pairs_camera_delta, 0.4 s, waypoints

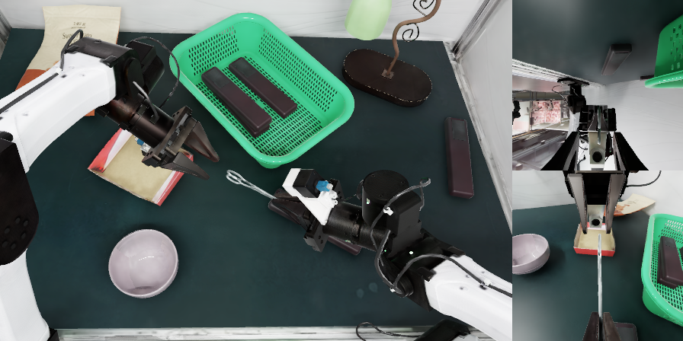R 42 52 642, -84 -24 49, 44 -82 36, 3. L -83 -9 646, 74 56 38, 43 -82 37, 35. Camera 728, 5 -47 -88

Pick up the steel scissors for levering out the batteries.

R: position x=+0 y=+0 z=+0 rotation rx=-0.1 ry=+0.0 rz=-0.1 grip=-3 | L: position x=+57 y=+26 z=-1 rotation rx=+0.1 ry=+0.1 rz=+0.2 grip=+1
